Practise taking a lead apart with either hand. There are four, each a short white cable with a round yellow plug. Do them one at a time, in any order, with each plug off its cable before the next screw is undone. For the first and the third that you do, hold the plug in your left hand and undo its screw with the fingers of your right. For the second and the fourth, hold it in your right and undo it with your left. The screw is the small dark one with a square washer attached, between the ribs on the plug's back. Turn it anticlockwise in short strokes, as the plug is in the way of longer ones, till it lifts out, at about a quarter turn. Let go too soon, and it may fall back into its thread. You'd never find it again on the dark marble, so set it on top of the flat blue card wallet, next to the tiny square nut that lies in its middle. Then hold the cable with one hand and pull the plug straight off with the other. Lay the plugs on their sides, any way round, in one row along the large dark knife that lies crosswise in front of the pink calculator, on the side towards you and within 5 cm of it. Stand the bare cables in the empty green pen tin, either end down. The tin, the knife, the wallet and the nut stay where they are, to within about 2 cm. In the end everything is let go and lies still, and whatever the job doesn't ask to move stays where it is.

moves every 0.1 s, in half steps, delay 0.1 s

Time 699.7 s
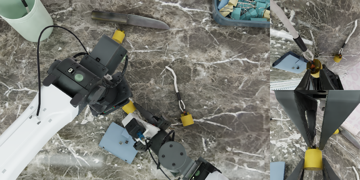C581 R500671260439535571568476569031 L497668264538592492585469543018

L498506502
L498502502
hold
hold
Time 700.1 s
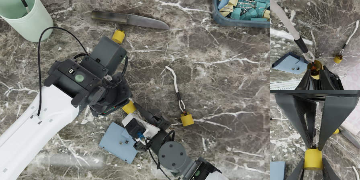C581 R500671260439535571568476570031 L497668264538592492584469544018

hold
L498502500500500500488
L498502500500500500488
R498496500 L498502500500500500495
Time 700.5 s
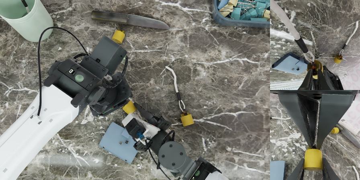C581 R501671260440536571568476569031 L497669264538592492584469544007

R496494502
R496494502
R496494502
R496494500 L500498498486466503500
R496494502 L500498498472434503500
